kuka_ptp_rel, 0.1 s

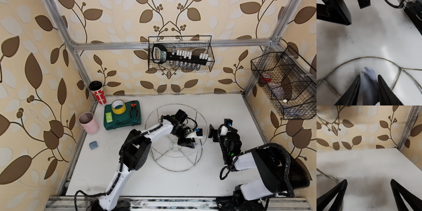R joints 3 86 13 60 11 4, 359 -314 116, 96 -13 -23, -14 -99 -4, 93. L joints -46 142 116 -44 39 54, 307 -157 49, -27 -64 -72, -94 33 6, 34. Camera -107 42 879, 66 -3 -75, -9 -100 -4

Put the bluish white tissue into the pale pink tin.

L: PTP_REL {A1 0.08, A2 -0.15, A3 0.15, A4 -0.28, A5 0.09, A6 0.11}
L: GRIP(31.1)
